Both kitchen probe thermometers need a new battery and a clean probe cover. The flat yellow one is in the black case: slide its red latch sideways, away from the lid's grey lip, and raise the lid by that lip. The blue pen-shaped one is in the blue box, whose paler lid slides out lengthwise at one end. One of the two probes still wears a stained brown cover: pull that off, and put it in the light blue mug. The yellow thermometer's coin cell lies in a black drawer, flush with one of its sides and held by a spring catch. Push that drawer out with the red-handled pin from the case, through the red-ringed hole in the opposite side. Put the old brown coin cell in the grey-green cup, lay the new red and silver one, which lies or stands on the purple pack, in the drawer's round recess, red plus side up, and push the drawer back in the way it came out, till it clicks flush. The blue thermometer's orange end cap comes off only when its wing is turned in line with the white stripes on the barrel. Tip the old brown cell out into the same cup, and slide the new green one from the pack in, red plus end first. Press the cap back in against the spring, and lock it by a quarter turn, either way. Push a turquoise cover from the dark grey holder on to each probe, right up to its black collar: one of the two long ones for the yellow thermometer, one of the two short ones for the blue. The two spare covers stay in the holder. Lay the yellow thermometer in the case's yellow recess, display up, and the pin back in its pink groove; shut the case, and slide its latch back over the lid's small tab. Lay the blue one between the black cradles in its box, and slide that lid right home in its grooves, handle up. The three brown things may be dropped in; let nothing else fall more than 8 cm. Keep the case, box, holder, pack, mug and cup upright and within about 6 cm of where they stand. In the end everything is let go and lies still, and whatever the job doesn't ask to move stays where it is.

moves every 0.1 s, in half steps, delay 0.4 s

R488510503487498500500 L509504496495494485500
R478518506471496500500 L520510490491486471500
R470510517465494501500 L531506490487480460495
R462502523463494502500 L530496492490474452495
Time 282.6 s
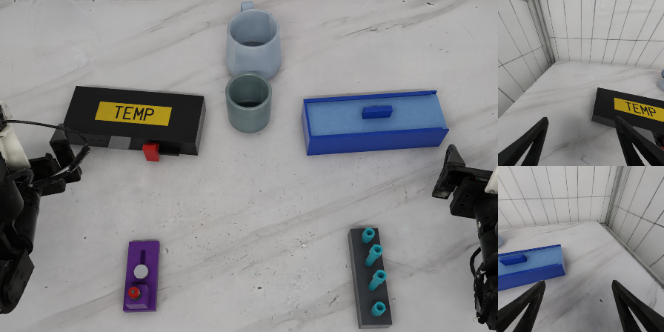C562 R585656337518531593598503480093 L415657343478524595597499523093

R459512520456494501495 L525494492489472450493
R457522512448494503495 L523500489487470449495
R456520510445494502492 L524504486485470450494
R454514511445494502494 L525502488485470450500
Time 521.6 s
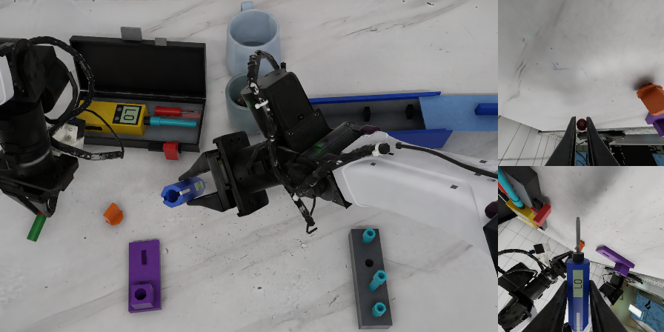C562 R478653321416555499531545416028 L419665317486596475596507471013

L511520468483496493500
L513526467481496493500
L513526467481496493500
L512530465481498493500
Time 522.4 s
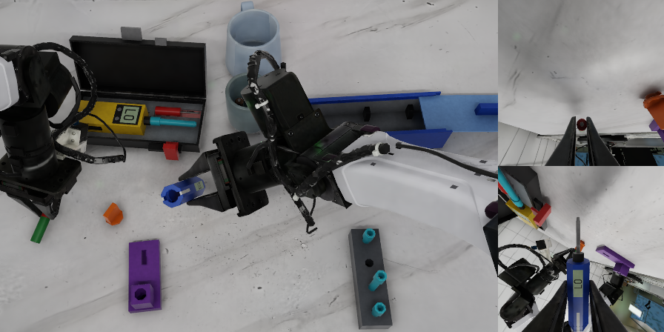C562 R478653321416555499531545416028 L418668318486596475596507471013

L513514467484496494500
L513514467481496493500
L512514465481496493500
L511512468484496494500
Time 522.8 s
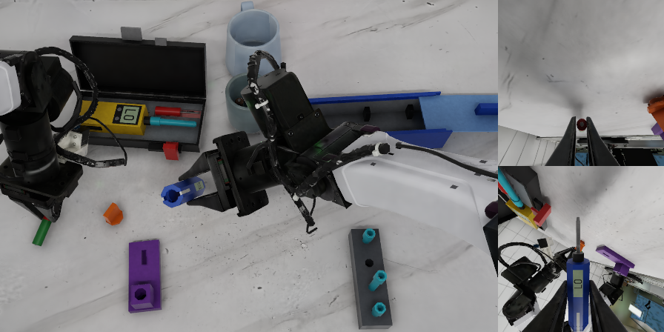C562 R478653321416555499531545416028 L418670317486596475596507471013

L509504473487498495500
L508498485494498496500
L505498493
L505500497
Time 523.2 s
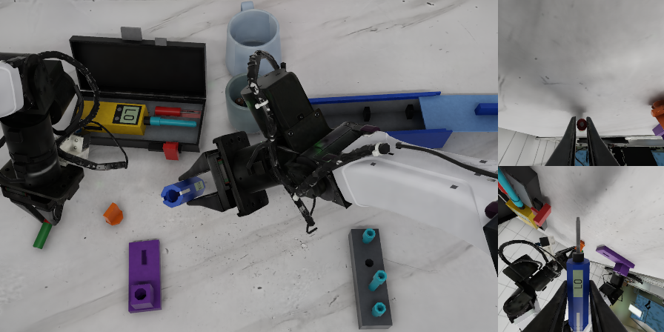C562 R478653321416555499531545416028 L418671316486595472596506471013

hold
hold
hold
hold
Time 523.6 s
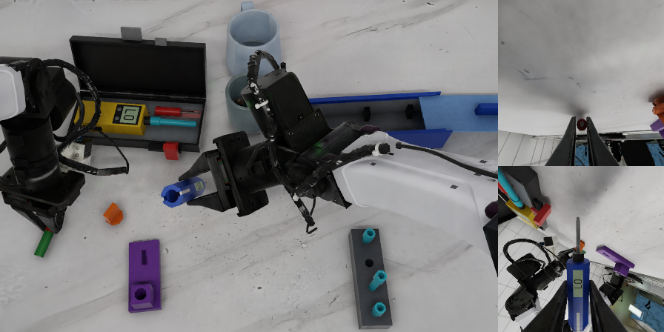C562 R478653321416555499531545416028 L419671314488594468596503472013

L498502501
L498506501
L498506501
L499504503
L501504506
L499504507
L499502507502500499514
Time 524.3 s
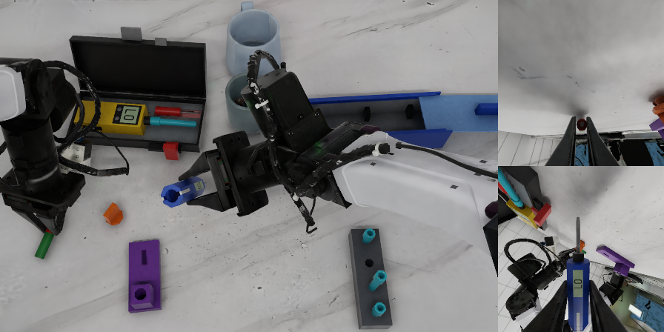C562 R478653321416555499531545416028 L419672313488594468596503472013

L499504507502500499514
L501502506503502501509
L501502506
L501500506
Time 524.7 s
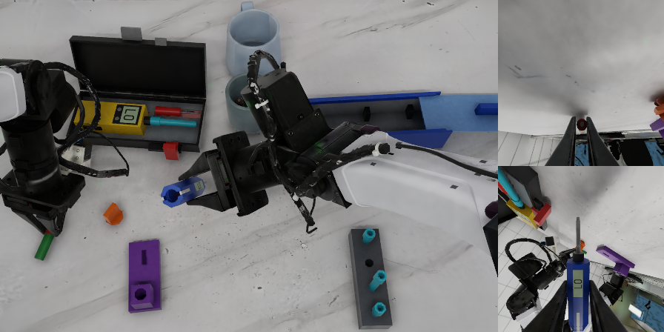C562 R478653321416555499531545416028 L419672313488594467596502472015

L500500504
L499498503
L500498500500500500500
L500476500
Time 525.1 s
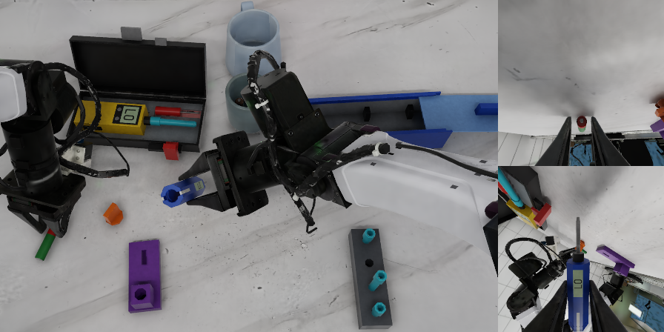C562 R478653321416555499531545416028 L419672313488594467596503472026

L501454502
L500446504512500497500
L501446506525500492500
L498456501540500490500
L500470500549502486500
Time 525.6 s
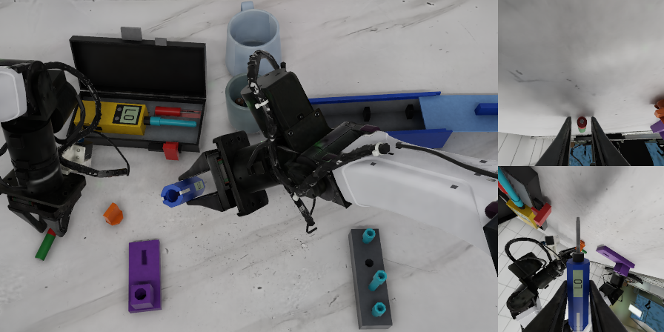C562 R478653321416555499531545416028 L419672313488594467596503472026

L498484505554502483500
L498490514558502483500
L501492520561502484500
L500490524563504483500
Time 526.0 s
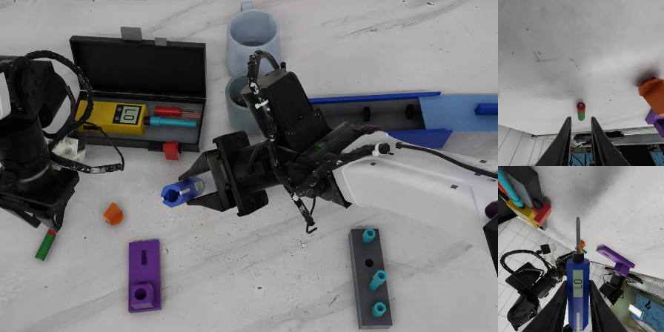C562 R478653321416555499531545416028 L420667312490597477596503473026

L502486528565504482505
L501484530565504482505
L502482532566504484500
L502480532566506484500
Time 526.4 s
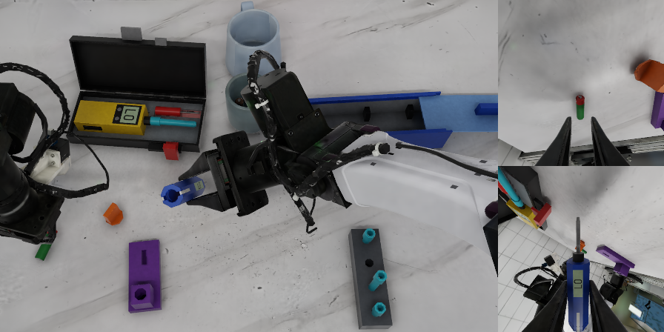C562 R478653321416555499531545416028 L419667308496600497597503474026

L504478531567506483500
L502476532568506485500
L504474531568508485500
L502470532569508487500
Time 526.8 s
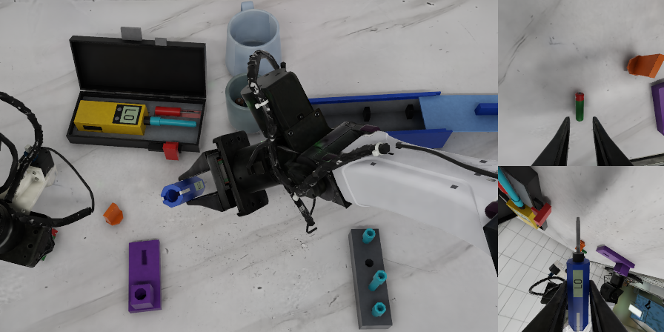C562 R478653321416555499531545416028 L418669305504598522597502476031

L501468530565508489500
L501466530562508490500
L502464532548508495500
L504466531535508499500
